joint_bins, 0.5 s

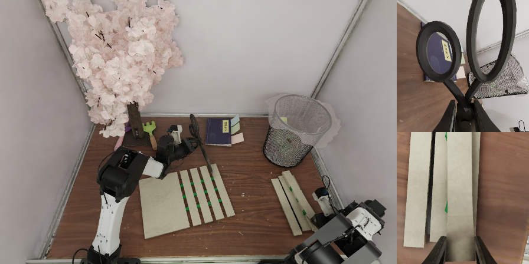R joints -60 70 36 -47 -25 -71, 163 -440 52, 43 10 -90, 24 -97 0, 32. L joints -24 125 64 53 26 -60, 488 10 105, 64 -76 -15, -24 -38 89, 22. Camera -148 24 888, 66 -1 -75, 0 -100 2

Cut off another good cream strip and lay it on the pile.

129 130 129 128 128 128 126 128 129 127 129 128 128 0
